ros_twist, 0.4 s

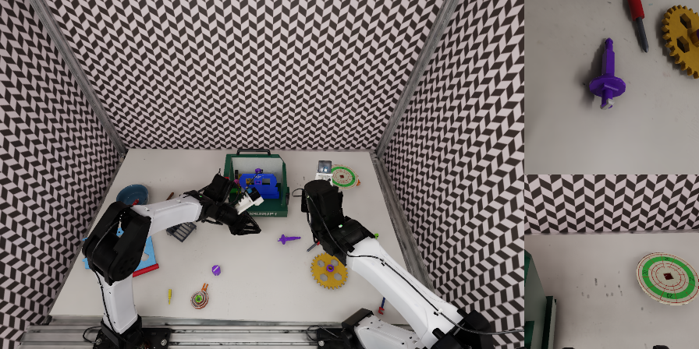R 349 -217 264, 91 -14 -39, -12 -99 8, 38. L 309 -32 88, -8 -79 -61, -81 -31 50, 20. Camera -109 -52 870, 64 0 -77, 0 -100 0

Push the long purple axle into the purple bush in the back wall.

right_twist: {linear: {x: 0.000, y: 0.000, z: 0.000}, angular: {x: 0.00, y: 0.00, z: 0.00}}
right_gripper: {position: 0.038}
left_twist: {linear: {x: 0.002, y: -0.016, z: -0.010}, angular: {x: 0.09, y: -0.52, z: -0.08}}
left_gripper: {position: 0.020}
